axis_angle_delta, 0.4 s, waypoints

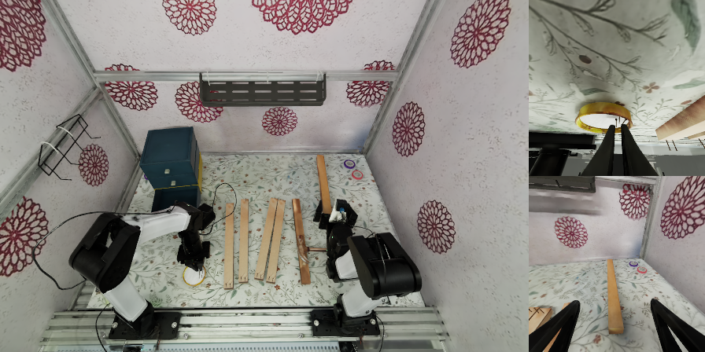R 350 -316 143, 98 -18 -7, -18 -98 1, 94. L 170 169 33, -34 -4 -94, 13 -99 -1, 7. Camera -111 -55 872, 64 -1 -77, -1 -100 0

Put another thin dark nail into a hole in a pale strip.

right position: 0.0 0.0 0.0; gripper: 9.4
left position: 0.2 0.0 -0.7; rotation: 0.62 0.54 -0.57 0.6; gripper: 0.6
